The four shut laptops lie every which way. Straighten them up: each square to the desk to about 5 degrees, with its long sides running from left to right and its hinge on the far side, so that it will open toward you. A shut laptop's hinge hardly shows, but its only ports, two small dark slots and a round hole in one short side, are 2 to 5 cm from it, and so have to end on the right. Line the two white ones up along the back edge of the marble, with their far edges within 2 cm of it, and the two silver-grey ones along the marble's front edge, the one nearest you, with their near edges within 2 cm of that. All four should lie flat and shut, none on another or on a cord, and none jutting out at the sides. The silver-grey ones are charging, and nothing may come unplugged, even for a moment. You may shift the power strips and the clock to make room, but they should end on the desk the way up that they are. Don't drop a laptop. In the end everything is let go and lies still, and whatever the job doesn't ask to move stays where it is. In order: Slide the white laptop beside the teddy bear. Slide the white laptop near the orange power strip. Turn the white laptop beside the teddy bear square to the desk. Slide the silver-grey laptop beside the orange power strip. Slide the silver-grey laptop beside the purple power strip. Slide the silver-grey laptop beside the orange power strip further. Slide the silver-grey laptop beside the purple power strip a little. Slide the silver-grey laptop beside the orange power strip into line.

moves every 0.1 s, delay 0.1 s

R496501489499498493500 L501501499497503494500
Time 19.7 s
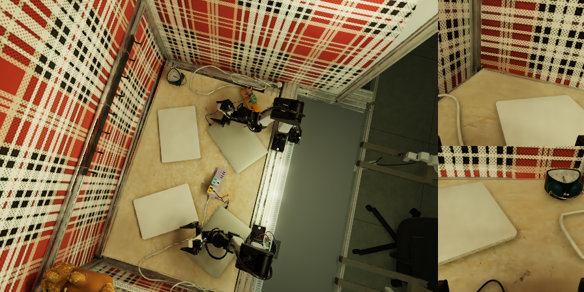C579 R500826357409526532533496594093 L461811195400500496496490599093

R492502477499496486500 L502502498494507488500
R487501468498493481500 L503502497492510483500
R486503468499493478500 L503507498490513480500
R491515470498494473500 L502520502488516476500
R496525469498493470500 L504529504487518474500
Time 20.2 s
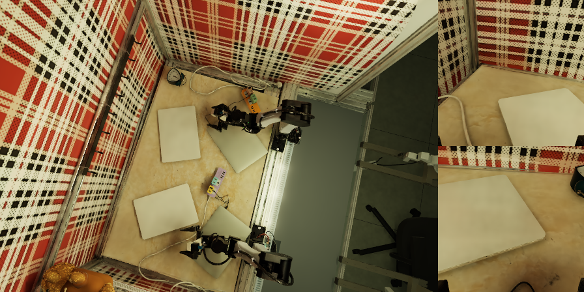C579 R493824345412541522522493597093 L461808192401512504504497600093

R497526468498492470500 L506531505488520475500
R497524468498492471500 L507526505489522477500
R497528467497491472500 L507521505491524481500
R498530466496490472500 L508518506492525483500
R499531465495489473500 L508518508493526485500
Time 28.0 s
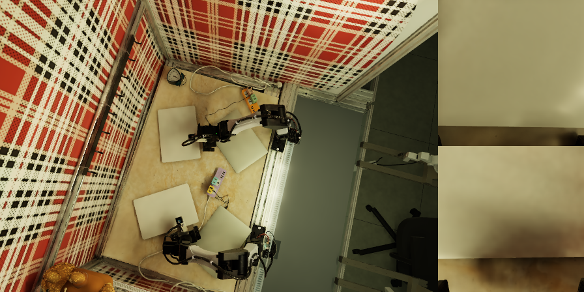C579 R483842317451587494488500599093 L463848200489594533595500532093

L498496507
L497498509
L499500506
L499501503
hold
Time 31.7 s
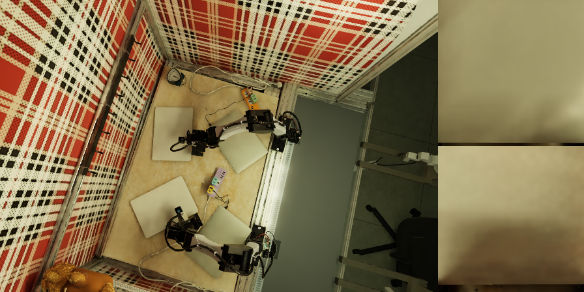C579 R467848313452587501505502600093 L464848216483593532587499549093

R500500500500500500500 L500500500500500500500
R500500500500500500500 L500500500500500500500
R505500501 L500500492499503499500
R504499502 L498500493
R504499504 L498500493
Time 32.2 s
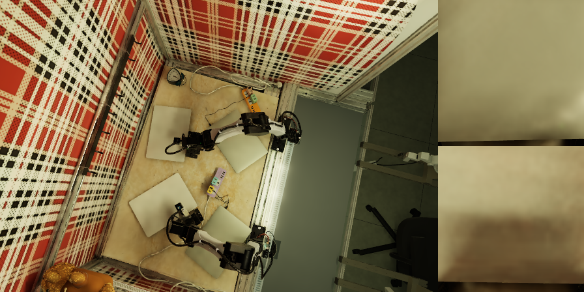C579 R463848311450586503509502600093 L464848219481592534586499551093

R504497504501501497500 L498497493500500500500
R504495504502502496500 L498494493500498500500
R501495505502502496500 L497494496
R498497505502502497500 L496494498
R497498505502501498500 L495494498
R497498505 L494494496
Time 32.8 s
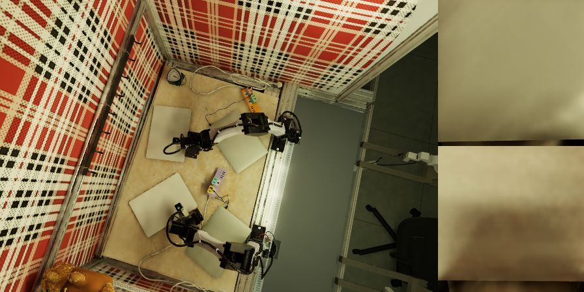C579 R463847311453588503510502599093 L464848219481592534585498552093

R497498505 L494495495
R497498505 L494495495
R497498505 L494495495
R497498505 L494495495
R497498505 L494496495
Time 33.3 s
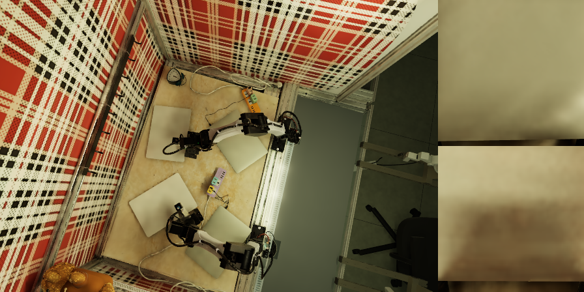C579 R463847311454589503510502599093 L465847220482592534585497553093

R497498505 L494497496
R498498504 L495498497
R498498503 L495498498
R498498503 L496499498
R498498503 L496499498
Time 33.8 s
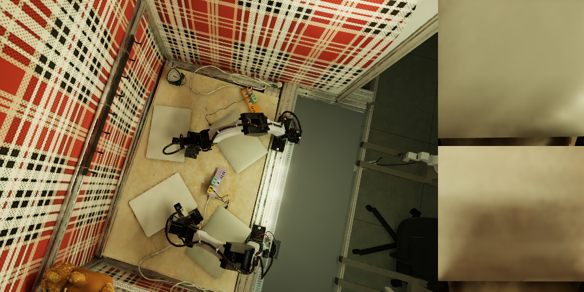C579 R463847311454589503510502599093 L464847219482592534585497553093

R498498503 L497499499
R498498503 L497499499
R498498502 L498500499
R498498502
R498498502
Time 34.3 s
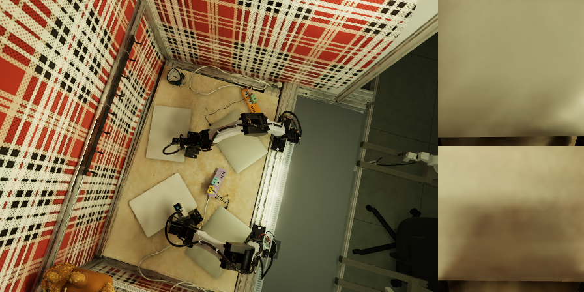C579 R463847311454589504510501600093 L463847219481592533585498553093

R498498502
R498498502
R498498502
R489495505501505505500 L500501505501499500500
R481491509501510509500 L500502508502499501500
R481491508501510509500 L499502508
R474492506500511508500 L499502506
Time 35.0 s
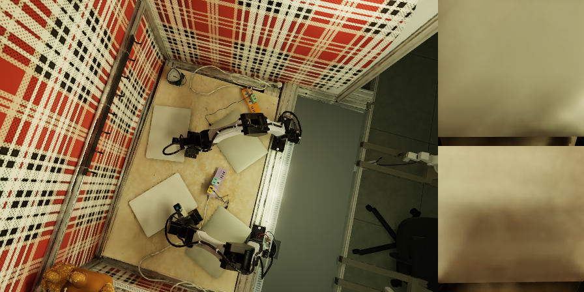C579 R462847312453588507512499599093 L463846219480592533584499554093

R470492505499512508500 L500502506
R469493504498513507500 L500502506
R479495504497511506500 L500502506
R487500503497511503500 L500502506
R500512502496509496500 L500502506
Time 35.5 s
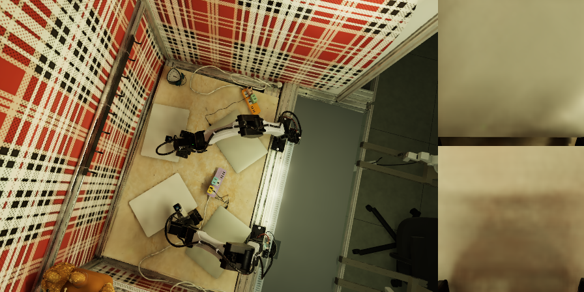C579 R449841313442581513521499598093 L463846219480592533584499554093

R506520498496507492500 L500502506
R510522496496506490500 L500502506
R513522496496505489500 L500502506
R513522496496505489500 L500502506
R516521495496504489500 L500502506
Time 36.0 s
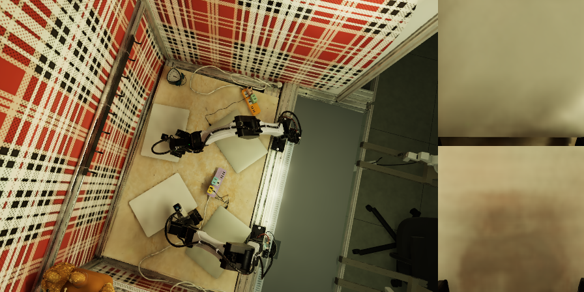C579 R444841314441579517527500596093 L463846219480592533584499554093

R520522495496503488500 L500502506
R523522495496502488500 L500502506
R522521495496502488500 L500502506
R522521495496502488500 L500502506
R521521495496502488500 L500502506
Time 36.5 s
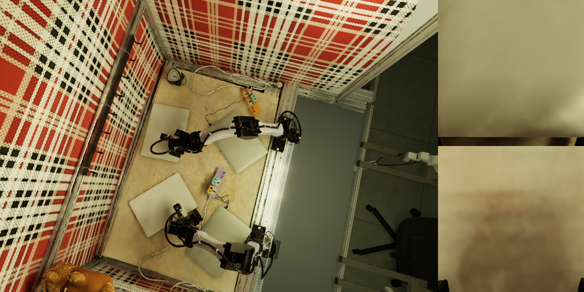C579 R444841314442579518529500596093 L463846219480592533584499554093

R520520495496501489500 L500502506
R516515496497500491500 L500502506
R512509496497500494500 L500502506
R510508497499499495500 L500502506
R510508498499499495500 L500502506
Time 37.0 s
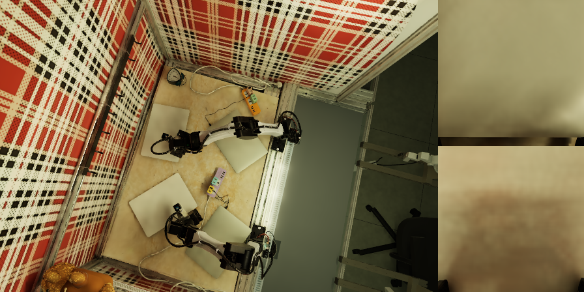C579 R446844314446582517532501595093 L463846219480592533584499554093

R509507498499499496500 L500502506
R508507498499499496500 L500502506
R506493497499499496500 L496497517506498504500
R503479497499499496500 L492491529511496507500
R507469495499499497500 L489491537513492509500
R506460495 L487490545514489510500
R514466497501493501500 L484490549514487510500
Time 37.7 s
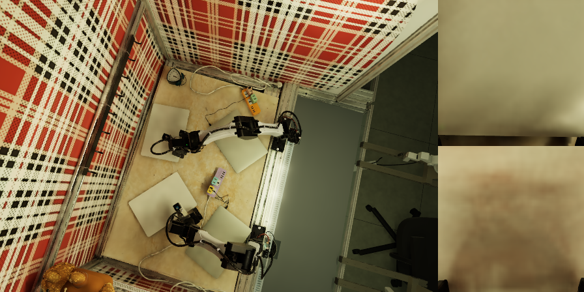C579 R451843313455588514530500595093 L463846221477591535582499557093

R520465497501487501500 L481489547514485511500
R518468498501488504500 L478489546512484510500
R510473497501491508500 L476490544510483508500
R500500500500500500500 L500500500500500500500
R500500500500500500500 L500500500500500500500
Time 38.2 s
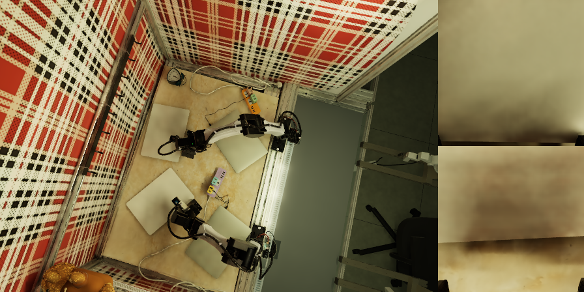C579 R465844312466594509522499598093 L461845231468587538575499566093

R493495500 L504502496
R493493502501500504500 L505502497
R490491502502500506500 L507504495
R488490503502500507500 L509504496499500497500
R487490503502500507500 L509505496499500497500
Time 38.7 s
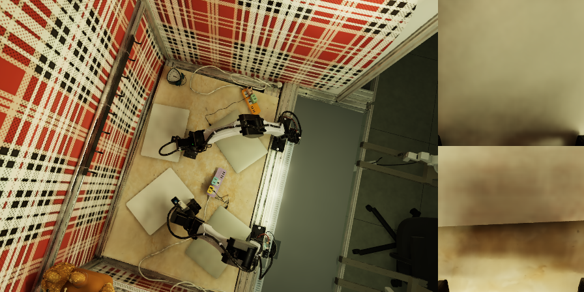C579 R466845311470595507522499598093 L459844231466586538575501566093

R487490503502500508500 L509505496499500497500
R482489502503499511500 L513504491498500495500
R480489503503499513500 L515502487497500494500
R480486502503499514500 L517501484497500493500
R481483501503498514500 L515498485497500494500
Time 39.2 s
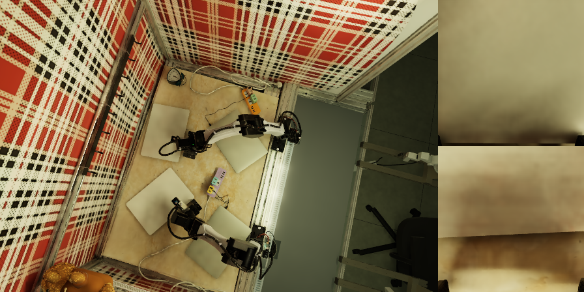C579 R464847311465593509522499598093 L461846229469587537575499566093

R480480500503497514500 L511496489498500496500
R478476499503497515500 L510496493
R478476499503497516500 L509498494
R479475499503497516500 L509499494
R482475499502497514500 L507498495
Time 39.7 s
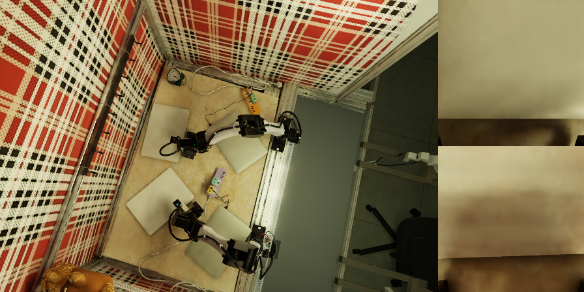C579 R461848312457590509520499598093 L464847226471589535575498566093

R483475499502498512500 L505496496
R486475499502499510500 L503494498
R488476499502499508500 L502493498
R490477499501499507500 L502493498
R490477499501499507500 L502493498
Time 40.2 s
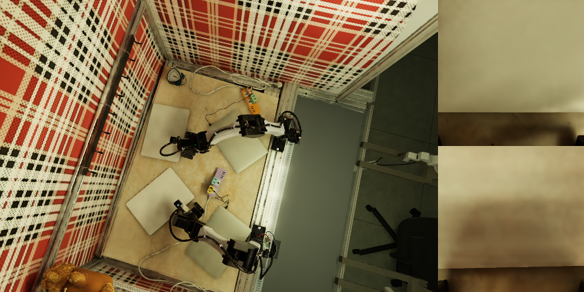C579 R459847311453588510520500598093 L464847226472589535575498566093

R491479500501499507500 L502494498
R493484500501499505500 L503498499
R496493500 L503501499
L502502499
R500503500 L502501499
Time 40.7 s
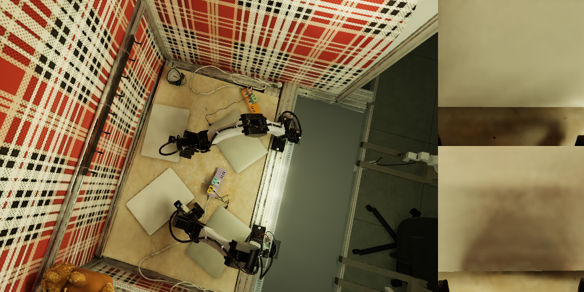C579 R457841311447584510518500598093 L465846226472589536575498566093

R500503499 L501501500
R500503500
R500503500
R500503500
R500503500
R500503500
R500503500
R501504500
R501504500
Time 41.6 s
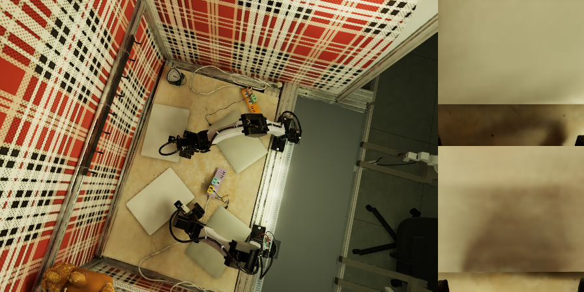C579 R456840311447584510518500598093 L465846225472589535575497566093

R502505500
R502505500
R502505500
R502504500
R501504500
R501504500
R501503500
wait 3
